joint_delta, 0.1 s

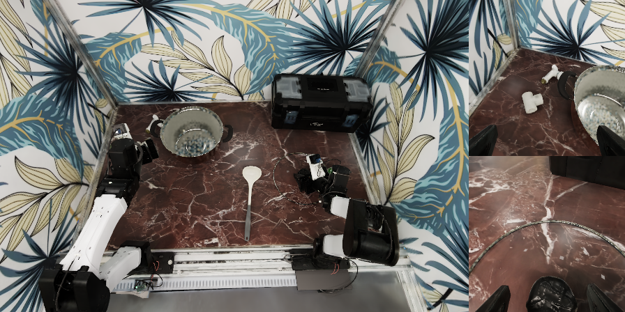R joints -14 78 16 25 -29 -21, 317 -295 49, 78 32 -55, 38 -93 0, 72. L joints -5 57 43 -13 -16 -13, 346 321 232, 87 21 -44, 27 -96 8, 93. Camera -125 -4 930, 51 -1 -86, -2 -100 0

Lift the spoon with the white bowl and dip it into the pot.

R500496498499502504501
